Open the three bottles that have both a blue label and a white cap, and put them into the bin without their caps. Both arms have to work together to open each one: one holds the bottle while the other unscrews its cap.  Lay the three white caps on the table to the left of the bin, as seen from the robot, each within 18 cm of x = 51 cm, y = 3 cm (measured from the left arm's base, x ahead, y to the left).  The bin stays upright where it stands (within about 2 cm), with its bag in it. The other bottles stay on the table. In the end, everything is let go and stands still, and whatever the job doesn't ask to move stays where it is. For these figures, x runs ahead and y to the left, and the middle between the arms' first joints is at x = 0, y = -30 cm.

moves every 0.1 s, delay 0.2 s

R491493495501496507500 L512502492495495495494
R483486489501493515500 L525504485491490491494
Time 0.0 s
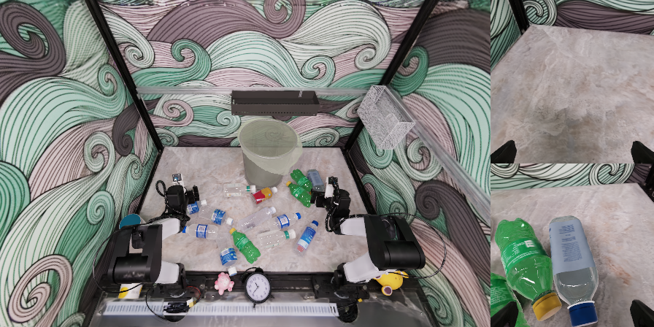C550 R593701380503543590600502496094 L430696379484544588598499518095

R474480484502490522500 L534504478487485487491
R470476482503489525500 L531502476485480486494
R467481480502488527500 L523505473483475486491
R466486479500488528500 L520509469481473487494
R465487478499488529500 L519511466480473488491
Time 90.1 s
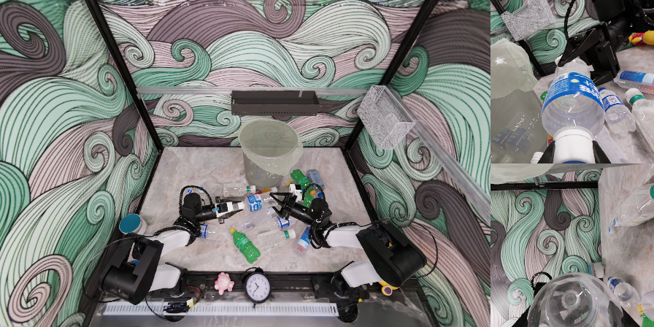C550 R526674353413501550500600498057 L499674344596507526521540411030

L500499500425495479490
L500499500420495477490
L500499500418495477490
R501501499 L500499500417495476490
R502501499 L500499500417495476490
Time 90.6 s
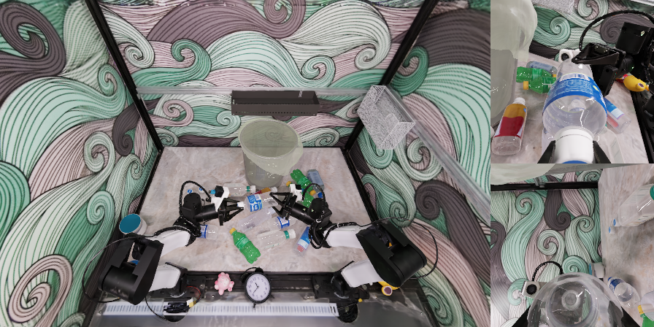C550 R526674353413501550500600498057 L499674344596507527527459413030

R502501500 L500499500417495476490
R502501499 L500499500417495476490
R502501498 L500500499417496476490
R501501497 L501500498417496475490
R500501497 L496500496439498482490
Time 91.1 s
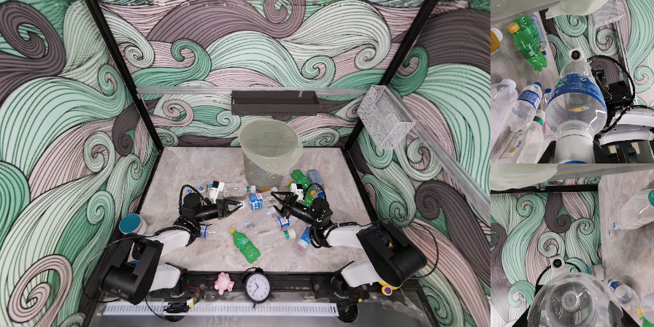C550 R527674355414501552500600498057 L498673345596507529510401490030

R500501497 L491500495461499488490
R500502497 L487500493480501493490
R500502497 L486500491489502496490
R500502496 L487501491494502498490
R499503496 L489502492496501499490
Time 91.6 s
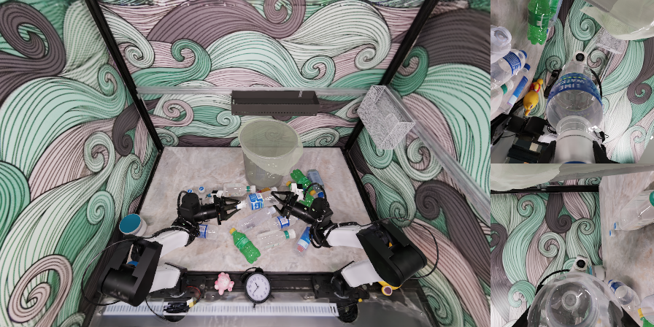C550 R527674355414500552500600499057 L496672344596506528495408538030

R500503497 L491505491496502499490
R500502498 L491508491494502499490
L490510491494502500490
L492509491494502500490
L495508491495503500490
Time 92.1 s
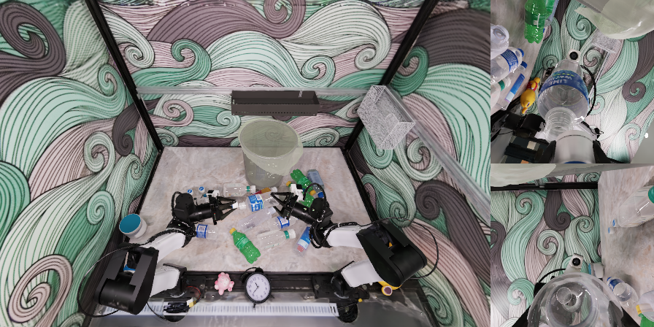C550 R527675354413501550501600498057 L492670344596505529493408538030

L497510491495503500490
L498511493495502500490
L498510494496502500490
L498510494496502500490
L498509494496501500490
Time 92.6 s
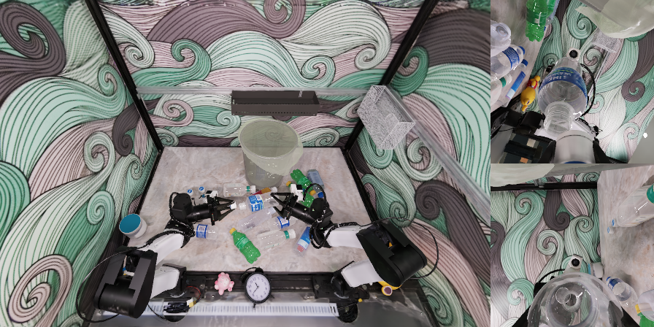C550 R527675354413502550501600498057 L491670343596505528494408539030

L499508495496501500490
L500505497
hold
hold
hold
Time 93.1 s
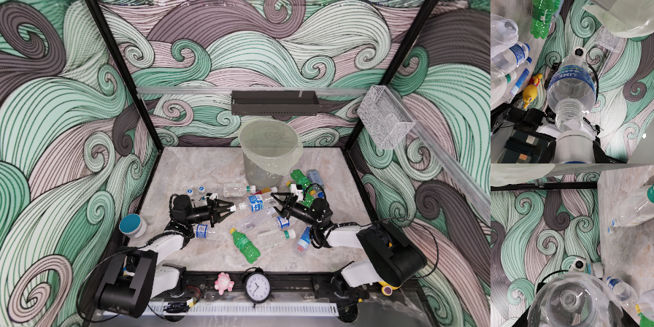C550 R527675354413501550501600498057 L491672341596506527494409541029

hold
hold
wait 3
R502486507502506502490 L493503509501499503490
R504472514505511504490 L486506517501497506490
R505467517506513505490 L485506519501497507490
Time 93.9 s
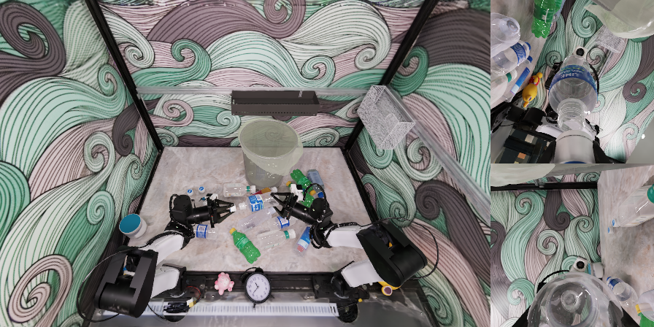C550 R527674354414501551500600499057 L491673342596507527494410543029

R504462522507514505490 L485504521502498508490
R503460526507516505490 L485507520502499509490
R503462525506515505490 L485508519501499508490
R504460525508516505490 L484509519501499509490
R506460527508516504490 L483509519501499510490
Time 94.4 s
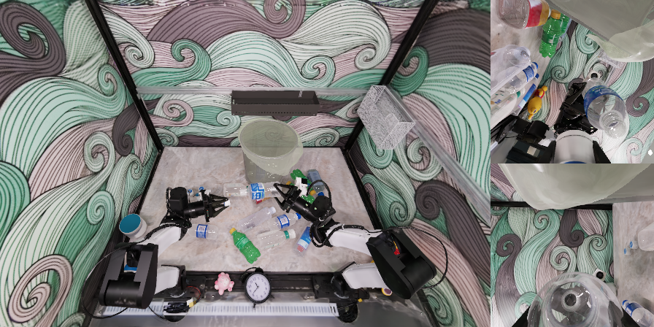C550 R529661360423490563495599509057 L483676351593516534499410543029

R506463525508515503490 L484507518501499510490
R506460526510514501490 L482508518500499512490
R506460526511514500490 L479510519499498513490
R505465524510512499490 L480510518499498513490
R506467527511511496490 L477512518498497515490
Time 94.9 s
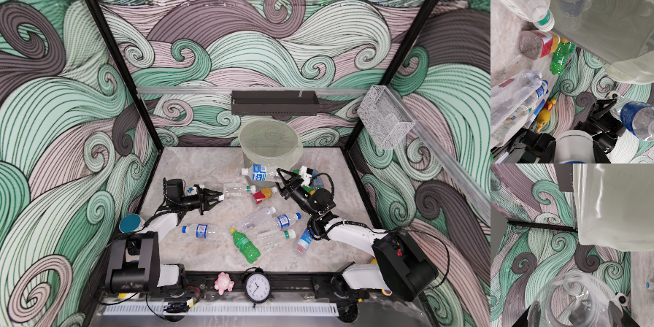C550 R531647368435480574493598521057 L476679359589526537508411545029

R506471531510510493490 L475513518496497518490
R504480528508508493490 L479510515496498516490
R505481532507507489490 L475511515495498518490
R504484535507505485490 L471514514493498521490
R503483542506504479490 L464515518491497525490
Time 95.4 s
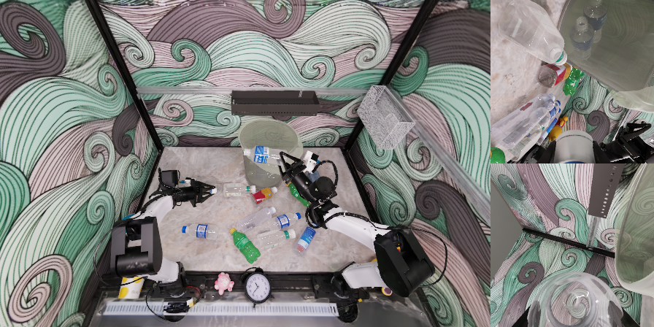C550 R534633376442471576499593535057 L467682368582542540520415548029

R501485543504502474490 L460516518490498528490
R496494544500499470490 L459517513489499529490
R494502545497497468490 L457518510487499529490
R491514548493496468490 L456518507486500529490
R489523548490495467490 L454517506485501529490
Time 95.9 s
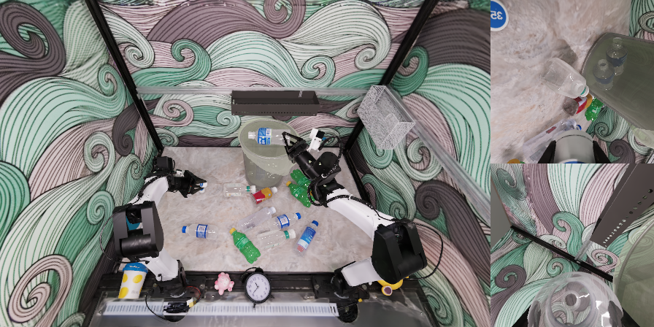C550 R537620393441478577525586544057 L453686379563567539541428556029

R486531547488493467490 L453516503485502529490
R484536544487492468490 L452516500484503529490
R482544539487492468490 L452517498482505528490
R481551535486492469490 L452517497481506528490
R480558528487493469490 L452520495480507527490
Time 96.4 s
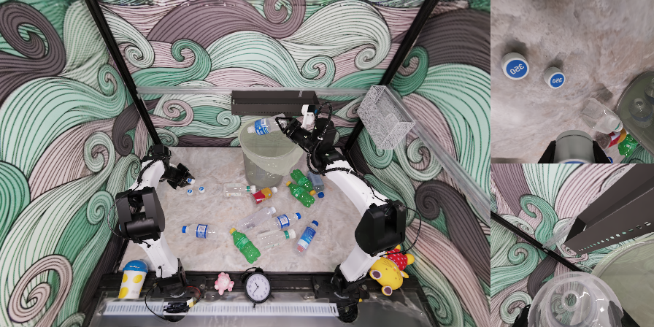C550 R533621411434505575552575541057 L436691386537588529560453564029

R480561523488493469490 L453521491479507527490
R481564516490494469490 L456526489479508526490
R480564512492494469490 L459530489479509525490
R482565508494495468490 L471535487483507519490
R485564508495496468490 L482538487488505512490
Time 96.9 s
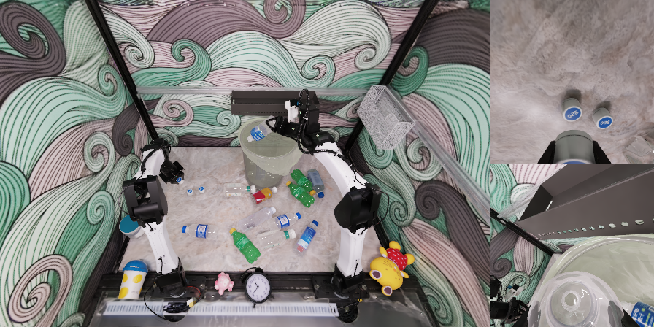C550 R526637422435534568572557539057 L420701390511599511573485566029

R488563508496497468490 L491536488492504507490
R490562508496497468490 L495536492495503505490
R491562506497498468490 L496532496497503504490
R492562505497498468490 L497528497497503504490
R496549502497499476490 L497519498498503503490
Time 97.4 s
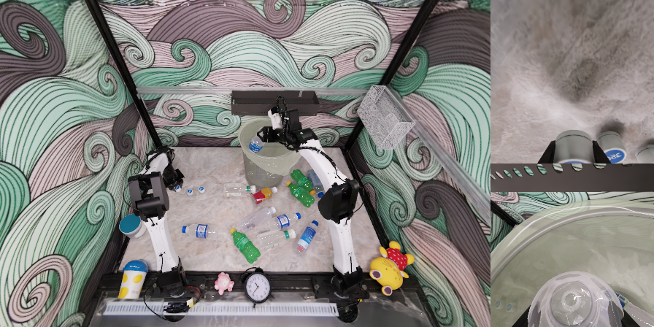C550 R520655425448556565586530542057 L417714387504600502576496565029

R500533501497499484490 L497514497498502503490
R504521499497500491519 L498509495497502503516
R504511501499501495519 L499507494496502502516
R502510501499500496517 L499505493496502502514
R501510501498500497500 L499505492495502502500
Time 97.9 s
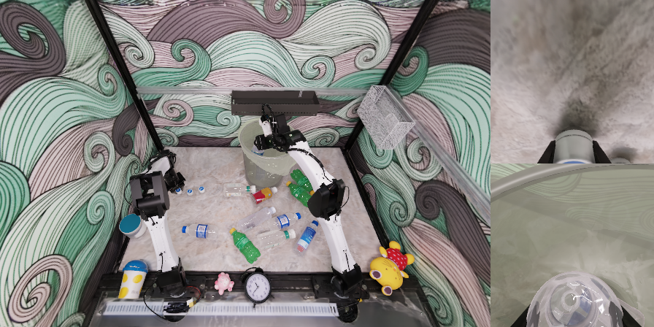C550 R519665425459566563589514544074 L416719388503600504576495565043

R500509500 L499505492495502502500
R499509501 L499505491495502502500
R502499495499500500500 L500494492495502502500
R504485491501500501500 L500483493496502501500
R509468486502503503500 L500465495497501501500
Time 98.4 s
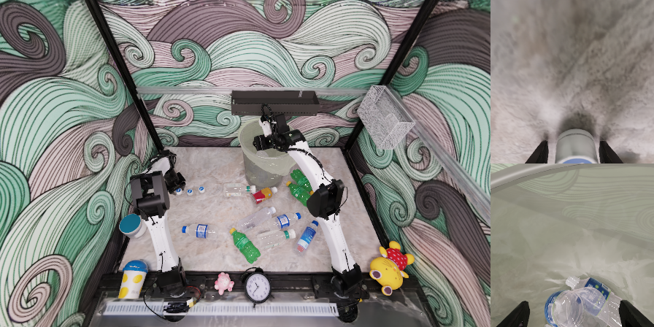C550 R519666425460567563589512543075 L416720387501600502577497564044

R513443482506506507500 L499449499
R517422478508510511500 L500441499
R514431483508509510500 L501454496
R515434485507511511500 L502453493
R513454488504510509500 L502464492
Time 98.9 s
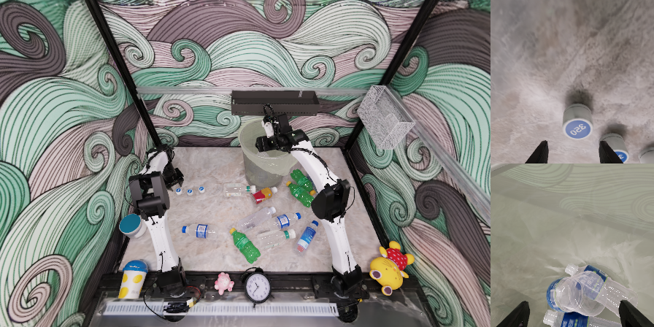C550 R523657420462566565591514539075 L415708388501600500577499564044

R512466489502509508500 L501469496
R511469489502508507500 L501478496
R510470489502506507500 L501481497
R509471490502506506500 L500482499
R508472490502505506500 L500482500503500501500
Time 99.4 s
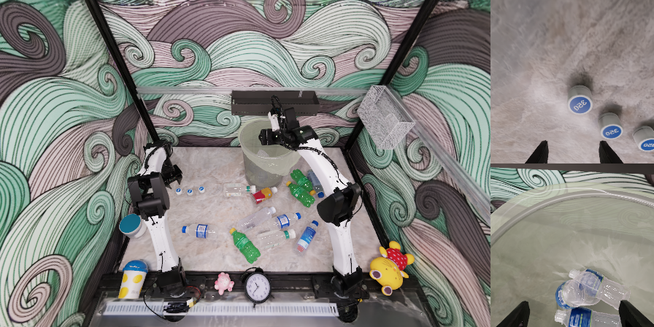C550 R526649418464563569593519531075 L415704386501600497577501564044

R508473490502505506500 L499483501504500501500
R508470490503505506500 L499486502503500501500
R508469490504504505500 L499492501
R507472491504503505500 L500499501
R506476492503503504500 L500503499
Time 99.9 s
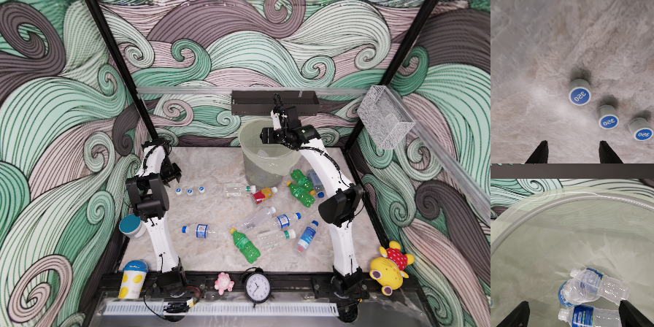C550 R527646417465562570594522527075 L415698386500600500577499564044

R505479493503502504500 L500503499
R504480494503502503500 L500503500
R504480494503502503500 L500503500
R504481495503501503500 L500503500
R503486496502501502500 L500503500
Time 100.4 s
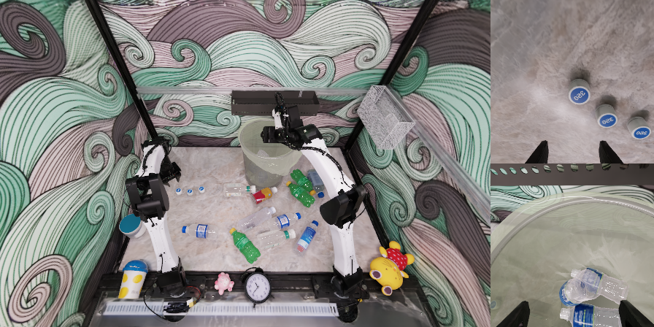C550 R528644416465561571594523526075 L415698386500600500577500564044

R501493498 L500503500
L500503500
R500504502 L500503500
R500504502 L500503500
R499503502 L500503500
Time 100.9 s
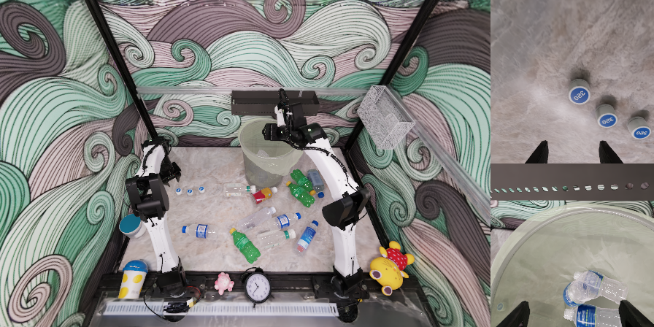C550 R529639414465559573594524526075 L415698386500600500577500564044

R499503502 L500503500
R499503502 L500503500
R499505502 L500503500
R499506502 L500503500
R499505502 L500503500
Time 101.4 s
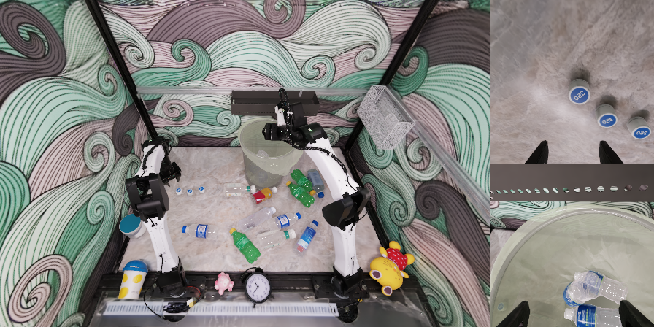C550 R529639414465558573594524526075 L415698386500600500577500564044

R499506502 L501502500
R499505502
R500504502
R500503501
hold
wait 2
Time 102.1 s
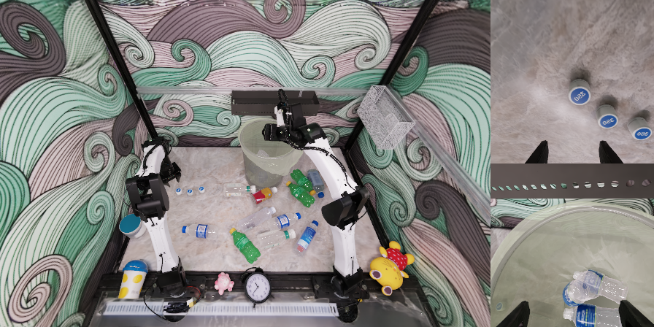C550 R529640414465559573594524525075 L415699386500600500577500564044

hold
hold
hold
hold
hold
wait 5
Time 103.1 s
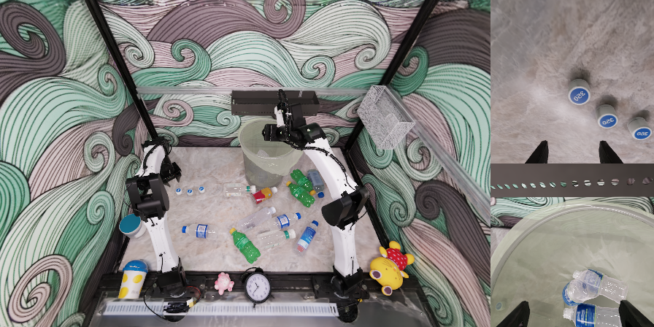C550 R529641414465560572594524525075 L415699386500600500577500564044

done
